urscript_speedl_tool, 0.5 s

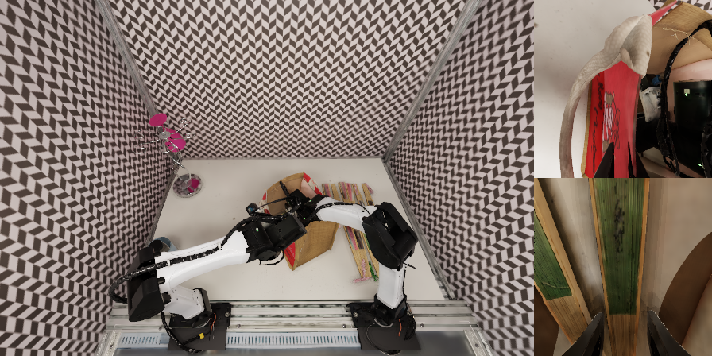R 132 854 412, -8 99 12, 82 -1 58, 38. L 20 679 347, 10 71 69, 74 -52 42, 12. Camera 872, -1 77 64, 100 1 0

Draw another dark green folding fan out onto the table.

speedl(in_tool([0.001, 0.000, -0.010, 0.01, 0.00, 0.00]), a=5) # right
rq_move(255) # right
speedl(in_tool([0.000, 0.000, 0.000, 0.00, 0.00, 0.00]), a=5) # left
rq_move(255) # left
